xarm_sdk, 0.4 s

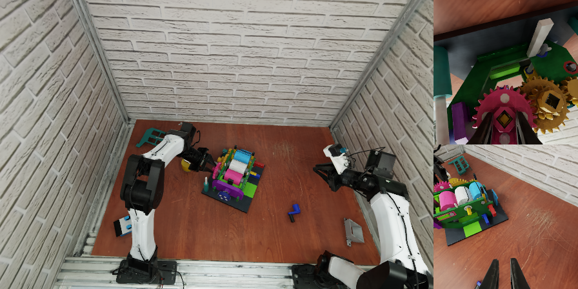R 305 -284 251, 64 54 -54, 64 -76 0, 15. L 373 92 118, -6 -72 -69, 87 -38 32, 26. Camera -111 93 905, 61 -2 -79, 2 -100 4
right.set_servo_cartesian([305.1, -283.6, 251.3, 179.6, -57.0, 40.5])
right.set_gripper_position(139)
left.set_servo_cartesian([373.2, 91.8, 117.5, 154.9, 40.7, 49.3])
left.set_gripper_position(237)

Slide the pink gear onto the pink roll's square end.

right.set_servo_cartesian([305.3, -283.7, 251.4, 179.5, -57.0, 40.6])
right.set_gripper_position(135)
left.set_servo_cartesian([376.4, 105.1, 124.1, 155.7, 39.8, 50.3])
left.set_gripper_position(376)
